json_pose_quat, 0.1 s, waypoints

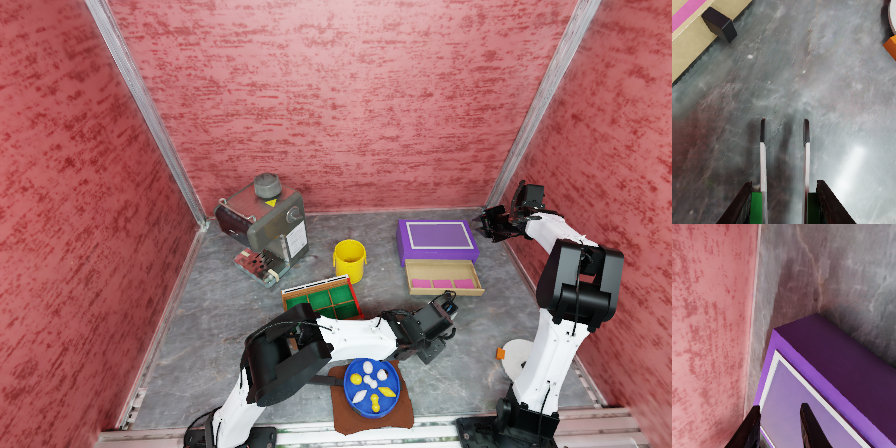R 536 -412 134, 67 23 -71, -66 -25 -71, 23. L 210 -185 53, 34 -54 -77, -85 -52 -1, 39. Camera -99 62 803, 70 -1 -71, -4 -100 -2
{"right": {"position": [0.536, -0.412, 0.134], "rotation": [0.309, -0.756, 0.531, -0.225], "gripper": 0.023}, "left": {"position": [0.210, -0.185, 0.053], "rotation": [0.162, 0.821, -0.460, 0.296], "gripper": 0.039}}

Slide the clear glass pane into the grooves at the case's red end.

{"right": {"position": [0.536, -0.412, 0.135], "rotation": [0.309, -0.758, 0.528, -0.224], "gripper": 0.024}, "left": {"position": [0.162, -0.125, 0.093], "rotation": [0.122, 0.857, -0.470, 0.172], "gripper": 0.038}}
